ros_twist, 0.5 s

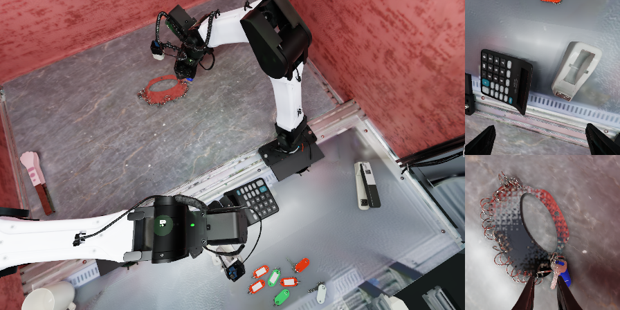R 398 -90 71, 32 43 -85, 82 -58 2, 20. L -128 14 159, -9 -20 -97, -17 97 -19, 90. Camera -142 -30 714, 27 -12 -95, -47 -88 -2

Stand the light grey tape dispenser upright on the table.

right_twist: {linear: {x: -0.001, y: -0.004, z: 0.021}, angular: {x: 0.00, y: -0.01, z: 0.01}}
right_gripper: {position: 0.020}
left_twist: {linear: {x: -0.042, y: 0.032, z: -0.061}, angular: {x: 0.20, y: -0.12, z: -0.34}}
left_gripper: {position: 0.090}
